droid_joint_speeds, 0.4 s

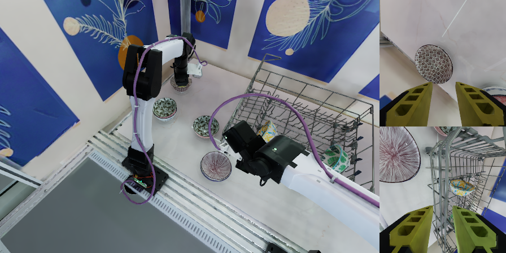R joints 69 89 74 -56 32 -28, 205 -24 177, 59 6 -81, 81 3 59, 32. L joints 12 115 96 -54 -8 64, 441 420 119, 26 21 -94, -73 -60 -33, 38. Camera -129 6 708, 49 31 -82, 54 -84 0

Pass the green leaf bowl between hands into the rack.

[0.01, -0.01, -0.01, 0.02, 0.00, -0.01, 0.66, 0.00, 0.00, 0.00, 0.00, 0.00, 0.00, 0.59]
